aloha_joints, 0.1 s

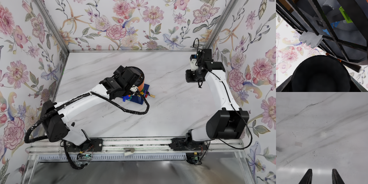R joints -2 82 77 -60 -3 -4, 334 -309 201, 42 3 -91, 4 -100 -1, 30. L joints -53 86 74 -38 -47 99, 328 82 249, 84 10 -52, -43 72 -55, 79. Camera -159 4 903, 50 -1 -87, -1 -100 0
[-0.917, 1.503, 1.299, -0.659, -0.818, 1.732, 0.84, -0.043, 1.425, 1.337, -1.040, -0.045, -0.067, 0.32]

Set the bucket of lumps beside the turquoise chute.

[-0.999, 1.428, 1.296, -0.771, -0.843, 1.407, 0.40, -0.053, 1.466, 1.212, -0.914, -0.233, -0.254, 0.32]
